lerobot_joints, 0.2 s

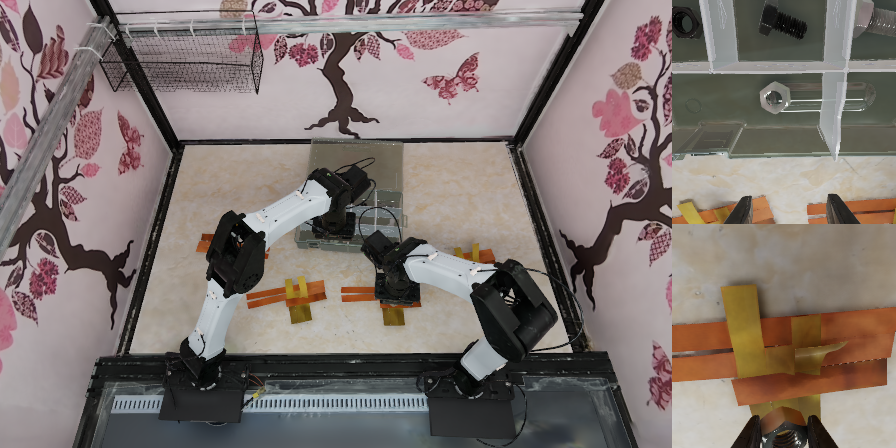R joints 42 90 51 -51 2 45, 189 -141 48, 3 -2 -100, -6 -100 2, 25. L joints -42 126 111 -71 -2 -38, 337 11 97, 8 -1 -100, -7 -100 1, 40. Camera -180 -25 995, 53 3 -85, 3 -100 -2
{"right_j1.pos": 42.3, "right_j2.pos": 90.5, "right_j3.pos": 51.3, "right_j4.pos": -50.9, "right_j5.pos": 1.9, "right_j6.pos": 45.3, "right_grip.pos": 28, "left_j1.pos": -41.9, "left_j2.pos": 125.5, "left_j3.pos": 111.4, "left_j4.pos": -71.1, "left_j5.pos": -2.4, "left_j6.pos": -37.7, "left_grip.pos": 45}

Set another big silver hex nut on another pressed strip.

{"right_j1.pos": 42.4, "right_j2.pos": 90.1, "right_j3.pos": 51.2, "right_j4.pos": -49.8, "right_j5.pos": 2.1, "right_j6.pos": 46.2, "right_grip.pos": 16, "left_j1.pos": -41.7, "left_j2.pos": 125.5, "left_j3.pos": 111.2, "left_j4.pos": -71.8, "left_j5.pos": -2.8, "left_j6.pos": -37.9, "left_grip.pos": 46}
